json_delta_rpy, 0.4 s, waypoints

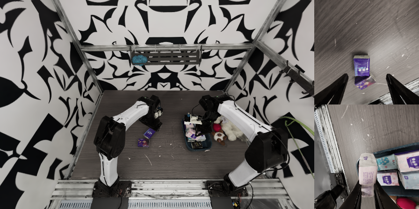R 256 -165 150, -22 32 -92, 94 -19 -29, 20. L 331 96 86, -2 -12 -99, -59 -80 11, 80. Camera -54 65 801, 63 0 -78, 0 -100 0

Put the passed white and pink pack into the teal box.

{"right": {"position": {"x": -17.3, "y": -30.4, "z": -10.1}, "rotation": {"roll": -10.7, "pitch": -7.4, "yaw": 10.3}, "grip": 0.10}, "left": {"position": {"x": 0.8, "y": 6.7, "z": -4.5}, "rotation": {"roll": 6.7, "pitch": -1.2, "yaw": -0.9}, "grip": 0.93}}
